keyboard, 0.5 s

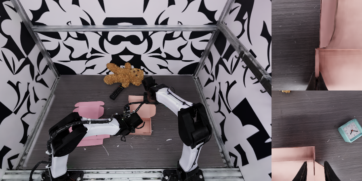R 108 759 535, 6 90 44, 100 -3 -6, 31. L -43 844 406, 1 84 54, 100 1 -3, 4. Camera 878, 1 78 63, 100 -1 0

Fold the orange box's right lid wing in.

R> d4 r19 s14 q2 j3 z21 L> w1 x4
